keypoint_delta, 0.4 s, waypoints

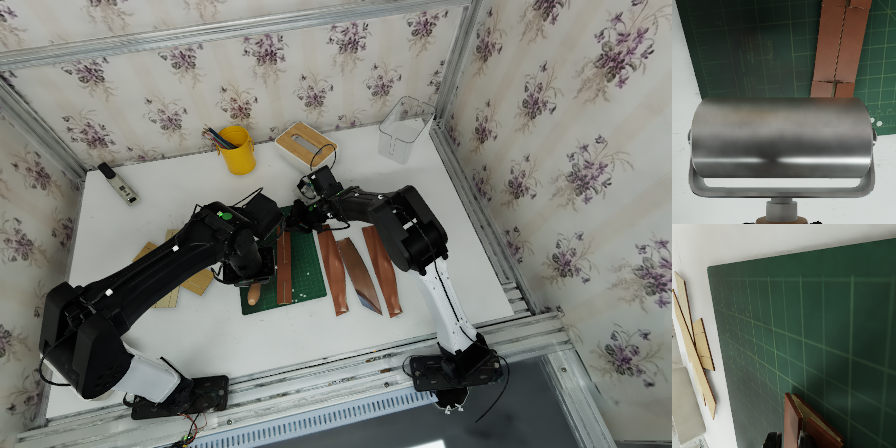R -150 854 490, -82 58 -6, 57 82 7, 7. L -184 746 294, 1 100 0, 99 -1 15, 22. Camera 877, -1 86 51, 100 1 0

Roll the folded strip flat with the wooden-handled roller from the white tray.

R504504495504506499506505498 L546529477478500468522499477
